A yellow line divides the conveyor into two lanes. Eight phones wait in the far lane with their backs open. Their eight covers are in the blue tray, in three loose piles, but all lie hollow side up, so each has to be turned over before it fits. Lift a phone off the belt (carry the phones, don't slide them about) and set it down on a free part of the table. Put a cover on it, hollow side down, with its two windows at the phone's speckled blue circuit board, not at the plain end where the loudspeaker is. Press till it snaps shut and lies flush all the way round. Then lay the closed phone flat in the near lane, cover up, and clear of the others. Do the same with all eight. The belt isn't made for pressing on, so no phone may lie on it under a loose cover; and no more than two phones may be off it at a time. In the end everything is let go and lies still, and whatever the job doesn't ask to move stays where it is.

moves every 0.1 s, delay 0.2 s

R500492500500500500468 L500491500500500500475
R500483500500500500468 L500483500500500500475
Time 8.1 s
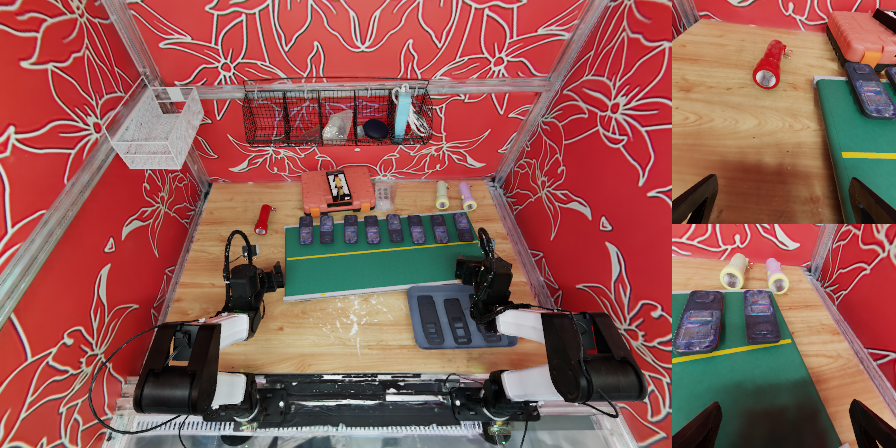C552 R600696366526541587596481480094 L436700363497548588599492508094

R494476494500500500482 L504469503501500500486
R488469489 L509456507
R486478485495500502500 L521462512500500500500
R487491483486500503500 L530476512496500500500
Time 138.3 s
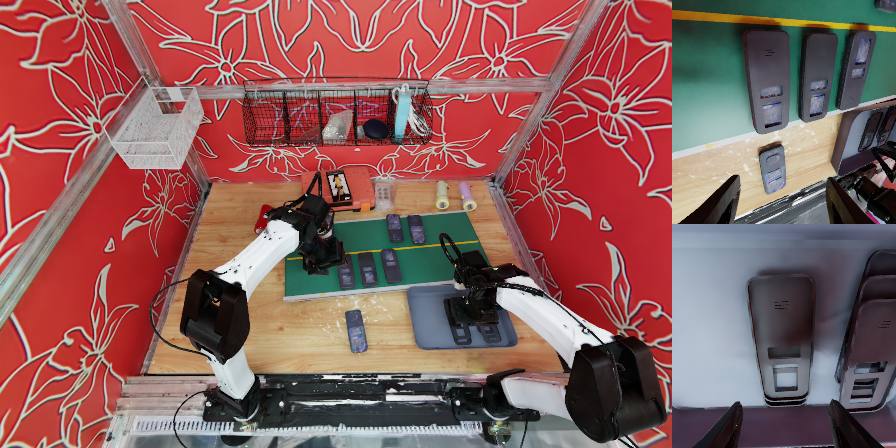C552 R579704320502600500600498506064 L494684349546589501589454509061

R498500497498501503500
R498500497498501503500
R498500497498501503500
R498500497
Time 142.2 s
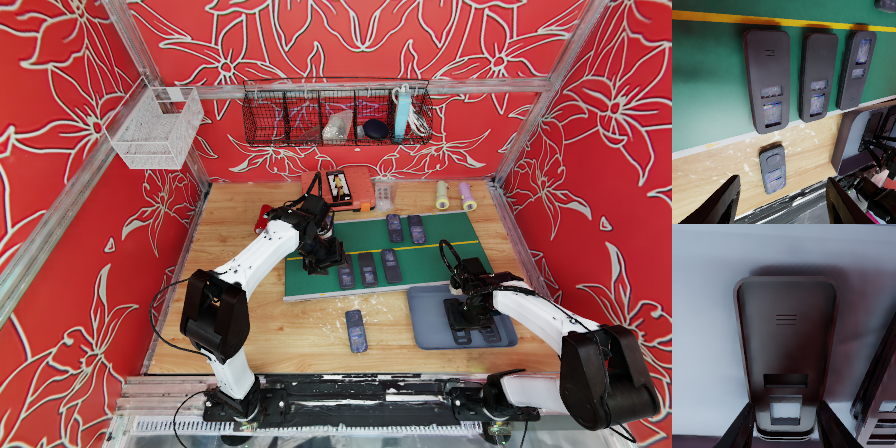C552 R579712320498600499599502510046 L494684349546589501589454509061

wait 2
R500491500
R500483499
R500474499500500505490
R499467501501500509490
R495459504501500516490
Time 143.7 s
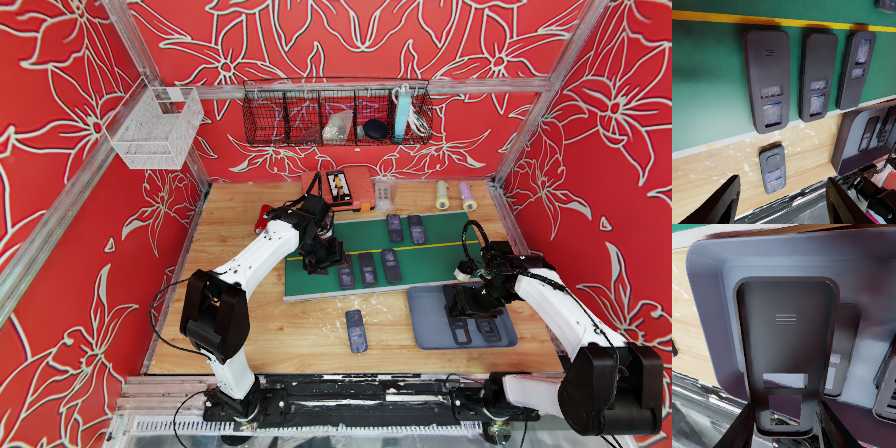C552 R571695322460591496591541506046 L494684349546589501589454509061

R451476519502500533490 L505499498501500489515
R450475521502501533490 L509498496501501481509
R449474521502501534490 L514498496501502475500
R449474521502502534490 L518496497501503471500
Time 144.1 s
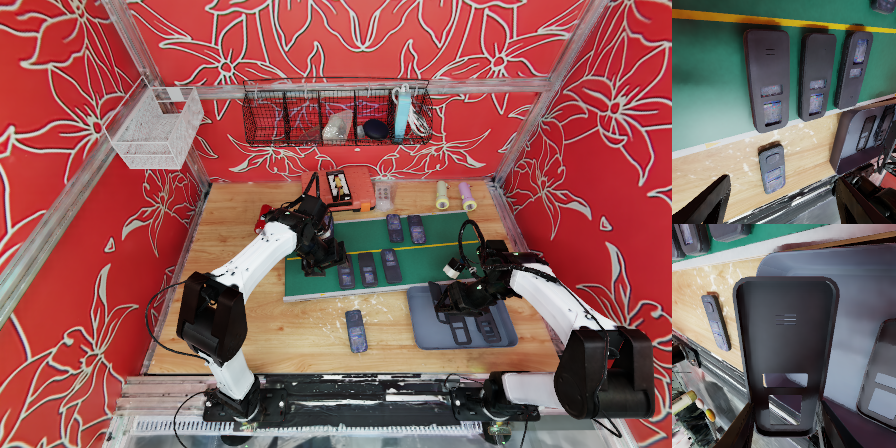C552 R561693324439579495579561505046 L493683349549587502587451509075

R449474519501502534490 L521493498502504469500
R450476517499502534490 L523490498503504467500
R451475518499501535490 L523488498504504467500
R453474519499501535490 L522486498504504466500
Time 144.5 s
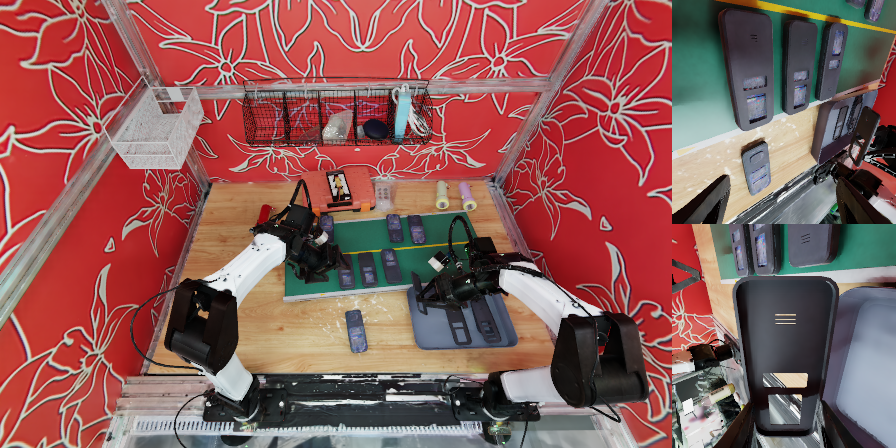C552 R546689329418557496557582503046 L495685346569572502572431510076

R455472520501501535490 L522484500505504466500
R459471518502500535490 L521483500505504466500
R464469518503500536490 L520482500506505466500
R468468518504499531490 L518480500507505465500
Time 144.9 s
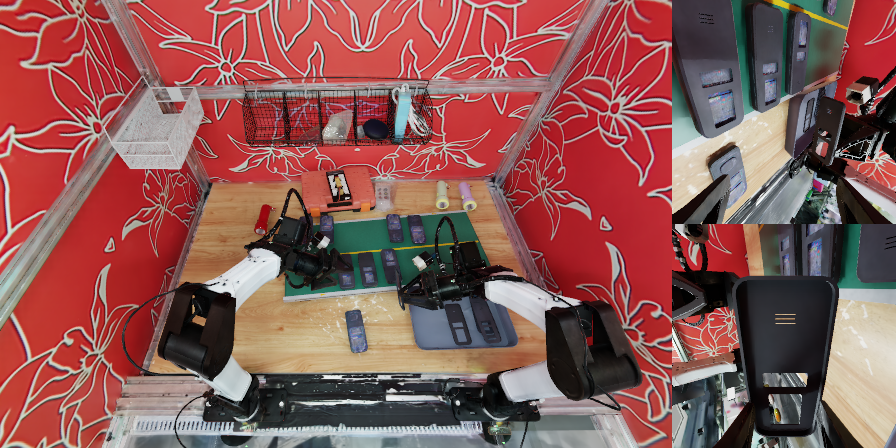C552 R533688332405532498532595497046 L499686345586551502550414510076

R468467515506498527490 L517479500507505465500
R469467510507497522490 L516480500507505467500
R470467506508497518490 L516482499506506470500
R474468504508497514490 L517483497507506476500
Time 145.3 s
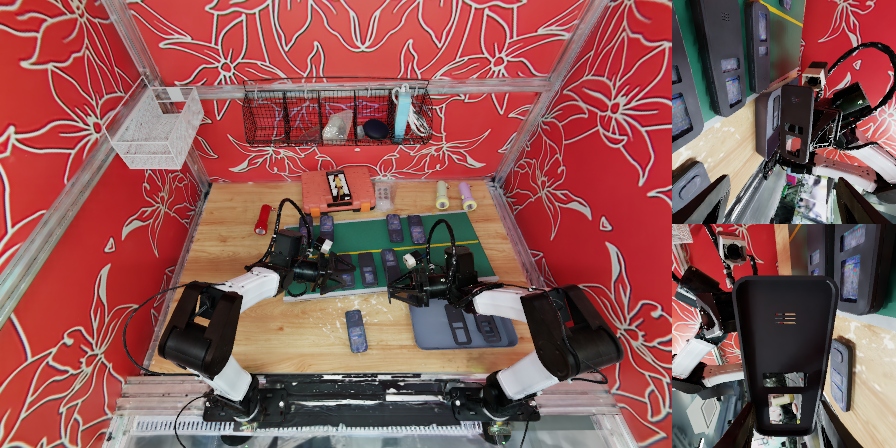C552 R527687336401517500517598493046 L503684344596528503527404509076

R480471504508498511490 L519484493507506482500
R486477505508500508490 L519485491507505486500
R488483506506501506490 L517486490506505490500
R488486505506501505490 L513492493505503493500
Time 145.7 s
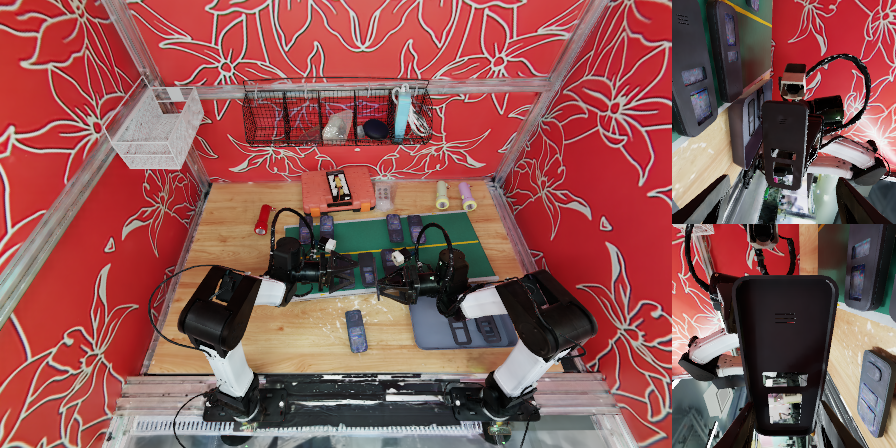C552 R520682336400505497505600495046 L508682345600508503508401507076

R488488505506501505490 L511499495503502495500
R488488505506501505490 L511503496502501497500
R488489506506501504490 L511505497501501497500
R490487506506501504490 L511504498502501497500
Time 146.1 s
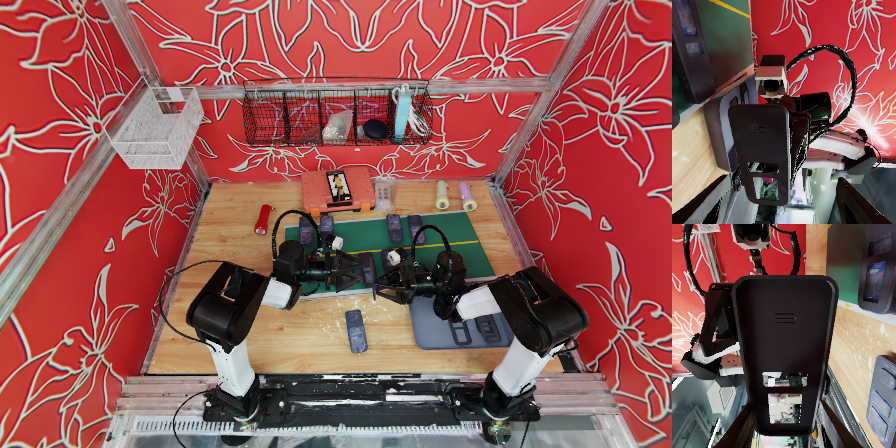C552 R517682336400503496503600495046 L511679344600502501502400504076

R493487506506501504490 L511504499502501497500
R495488506506501503490 L509503500502501498500
R495489506506501503490 L506501500503500498500
R495489506506501503490 L504501501503500498500
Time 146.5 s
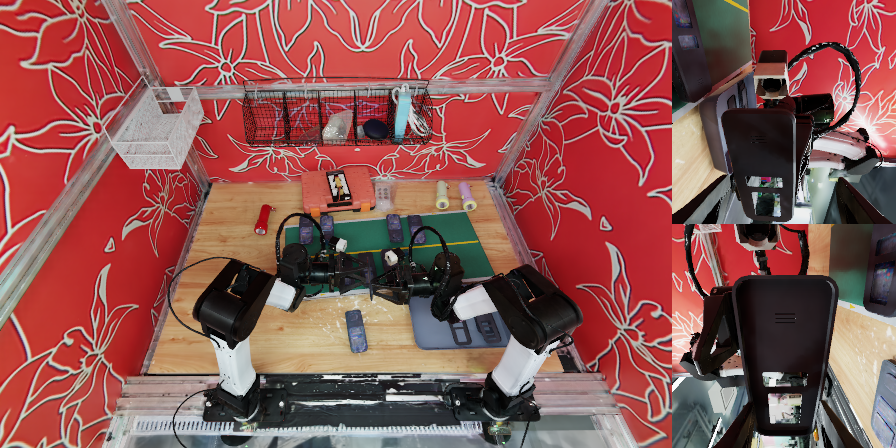C552 R516682336400502497502600495046 L514679343600501500501400505076

R495489505506501503490 L504502500503500499500
R496491504505501502490 L504503499
R498495503503500502490 L504503499
R499498502 L503503499
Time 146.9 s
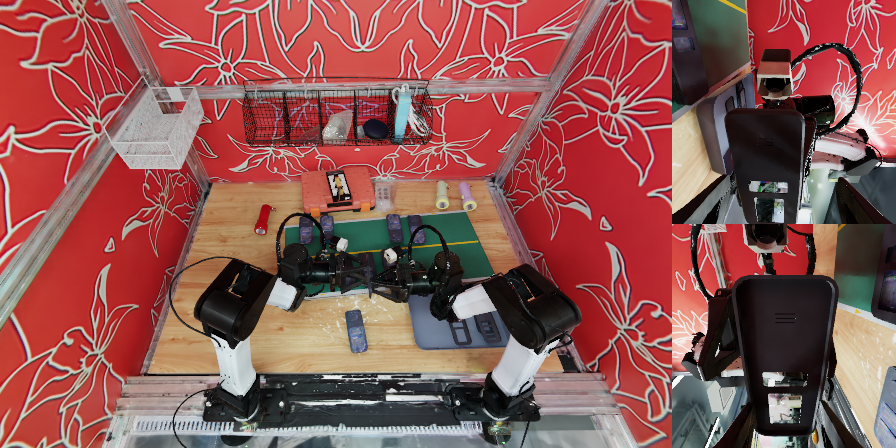C552 R515680337400500497500600499046 L514679344600501501501400504076

L502503500
hold
hold
hold
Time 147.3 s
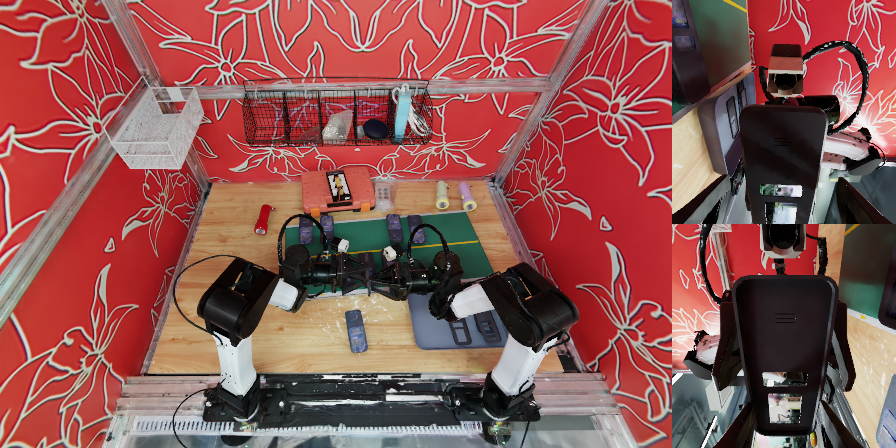C552 R515679337400499498499600500046 L515680344600500500500400504076

hold
hold
hold
L500500500499500500460
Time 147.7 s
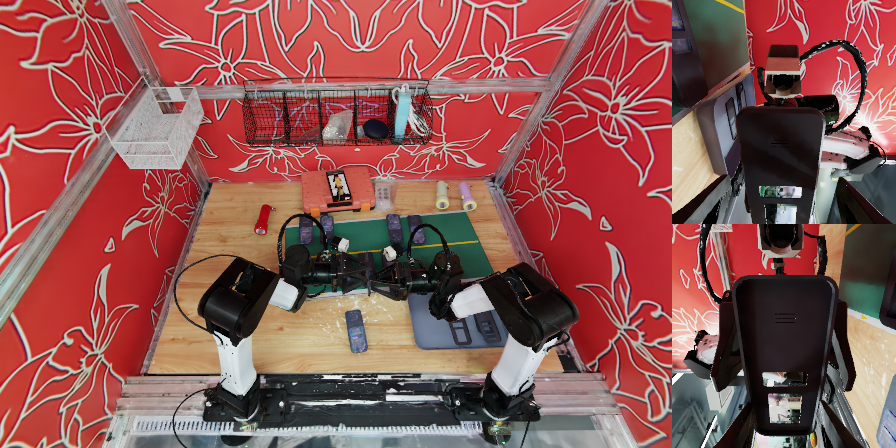C552 R515679337400499498499600500046 L515680344600500500500400502076

L500500500499500500460
L500500500499500500460
L500500500500501500460
L500500500500501500460
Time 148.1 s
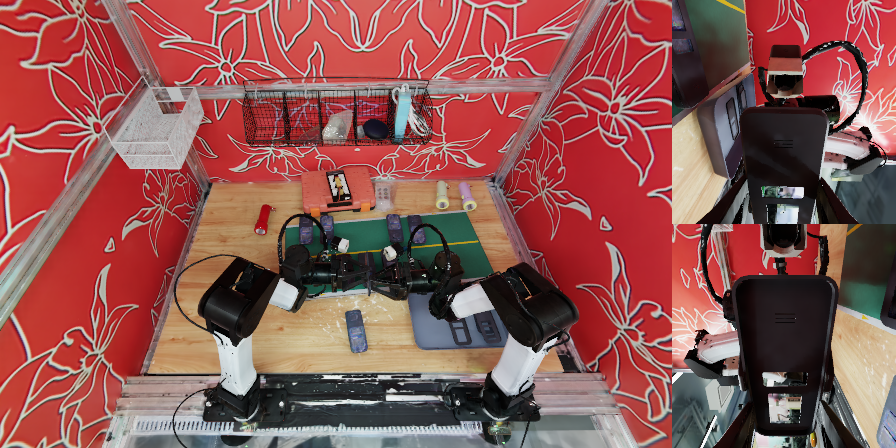C552 R515679337400499497499600501046 L515680344600500500500400502047

L500500500500500500460
R501501500499500499524
R501501500499500499524
R501501500499500499522
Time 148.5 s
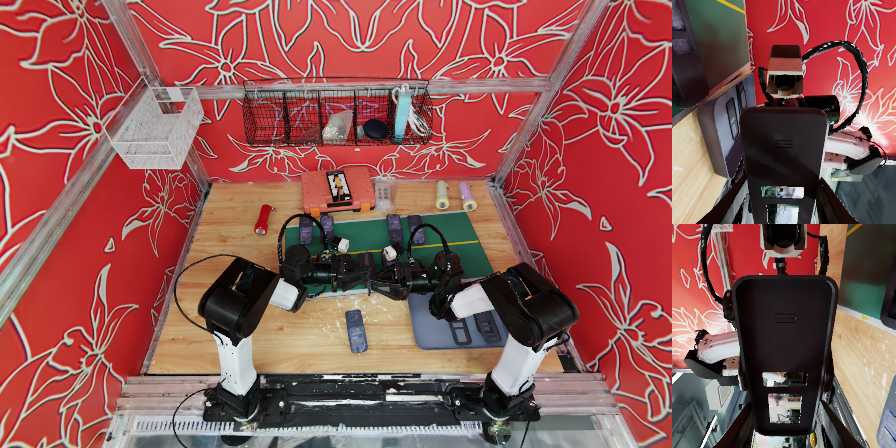C552 R515679337400499498499600501046 L515680344600500500500400502047

hold
hold
R500497500
R509497499 L492501498
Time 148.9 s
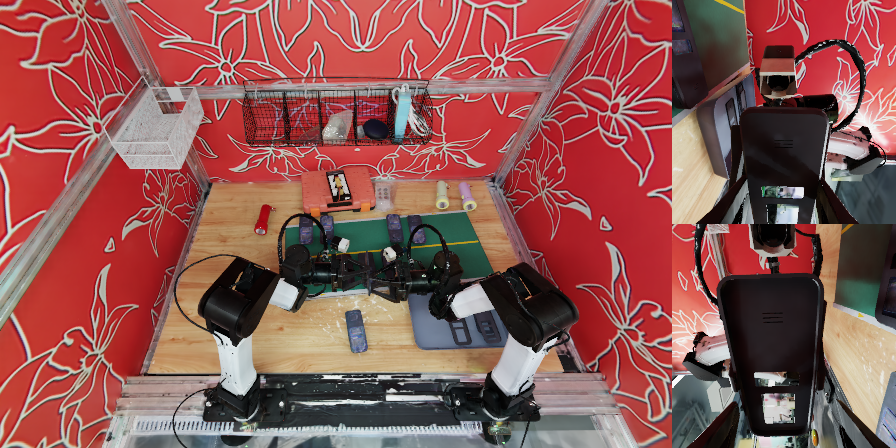C552 R515680337400500497500600498068 L515680344600500500500400502047

R518497499 L484502497
R525498496502500498500 L483505493499500504490
R529502493501500496500 L484508488499500508490
R523504489501498488500 L490507484499501515490
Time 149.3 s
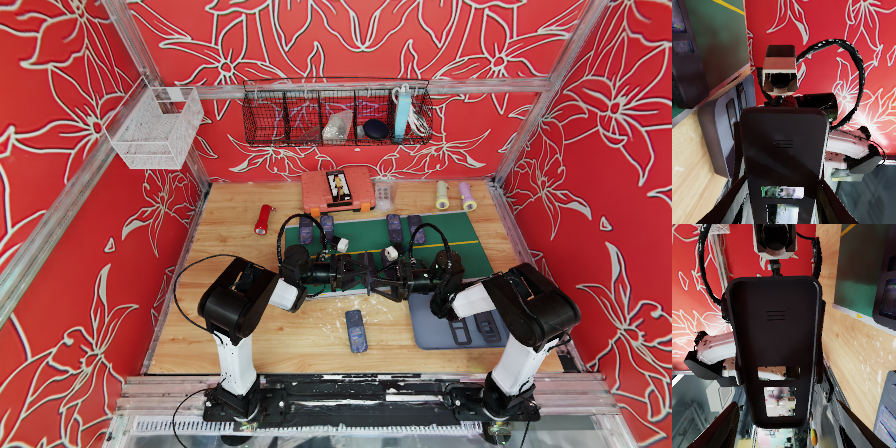C552 R518679338400500499500600500068 L513681344600501501501400502047

R518508489499497481500 L492506484499500520490
R516512488498496475500 L493512484497499525490
R518518488496497471500 L493519486495498529490
R523526486493498467500 L494527481493498532490
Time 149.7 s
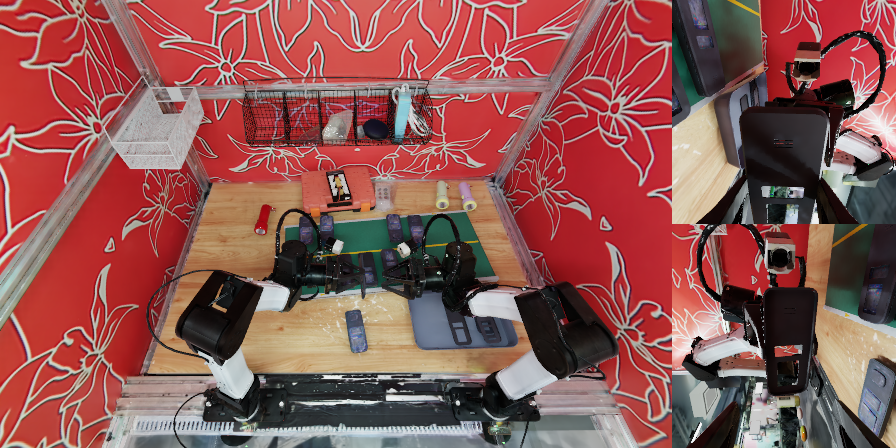C552 R523675338401510499510599507068 L510679342599514503514401500047

R527527483493499464500 L492530477492498533490
R531524480494499462500 L490529475492497533490
R533522478495498463500 L488525476493497532490
R534522477495498464500 L487521477495497532490
